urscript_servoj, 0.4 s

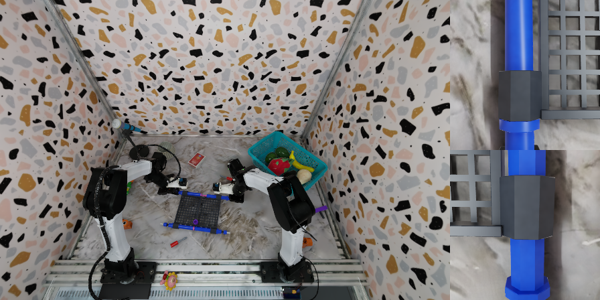R joints 28 110 68 -39 -12 -55, 308 -100 23, 4 26 -96, 99 -11 1, 16. L joints -8 117 73 -47 29 89, 342 175 19, -6 -49 -87, -99 12 0, 16. Camera -114 -55 889, 64 -1 -76, 0 -100 1
servoj([0.4873, 1.9115, 1.1845, -0.6879, -0.2175, -0.9526]) # right
rq_move(217) # right
servoj([-0.1354, 2.0351, 1.2791, -0.8201, 0.5065, 1.5502]) # left
rq_move(217) # left

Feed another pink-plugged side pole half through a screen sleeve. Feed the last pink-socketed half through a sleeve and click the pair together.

servoj([0.5021, 1.9307, 1.2023, -0.6827, -0.2124, -0.9357]) # right
rq_move(255) # right
servoj([-0.1352, 2.0351, 1.2791, -0.8200, 0.5051, 1.5502]) # left
rq_move(255) # left
